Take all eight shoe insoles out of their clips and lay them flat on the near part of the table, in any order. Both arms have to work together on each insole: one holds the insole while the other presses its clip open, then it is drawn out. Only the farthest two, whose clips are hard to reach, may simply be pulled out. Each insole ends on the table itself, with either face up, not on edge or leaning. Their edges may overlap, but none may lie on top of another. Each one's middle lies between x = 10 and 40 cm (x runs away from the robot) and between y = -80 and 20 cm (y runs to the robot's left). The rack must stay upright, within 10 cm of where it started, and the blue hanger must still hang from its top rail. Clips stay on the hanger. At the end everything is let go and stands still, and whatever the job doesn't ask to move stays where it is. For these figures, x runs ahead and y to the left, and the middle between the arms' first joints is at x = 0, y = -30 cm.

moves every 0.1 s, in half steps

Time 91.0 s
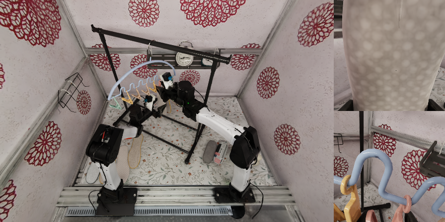C550 R494621396430503571570488570038 L499657398571492570570498429070

R494500494
R494498494501498501492
R496496496501498501492
R499496499501500501485
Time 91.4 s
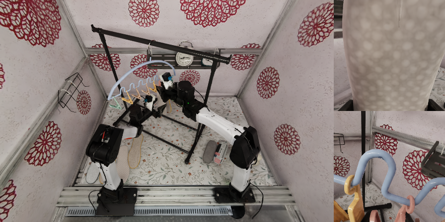C550 R494621396429503570569488571028 L499657398571492570570498429070

R501494501501500501485
R501494501501500501485
R500494500501500501488
R500496500500500500489
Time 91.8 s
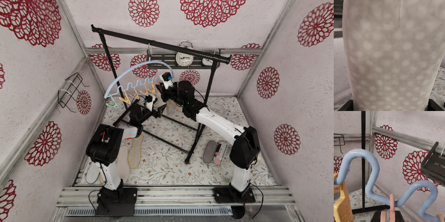C550 R494621396429503570569488571015 L499657398571492570570498429070

R500496500500500500490
R500498500500500500494
R500500500500500500494
R500502500500500500494
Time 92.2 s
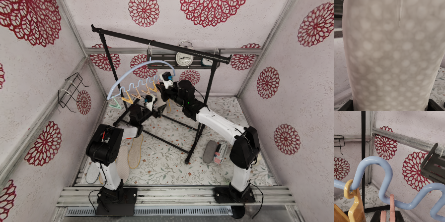C550 R494620396429502570569488571015 L499657398571492570570498429070

hold
hold
hold
hold
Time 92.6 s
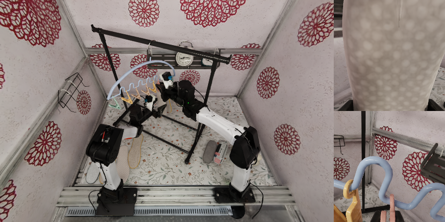C550 R494620396429502570569488571015 L499657398571493570570498429070

L500506500
L500514500
L501534501
L503554503
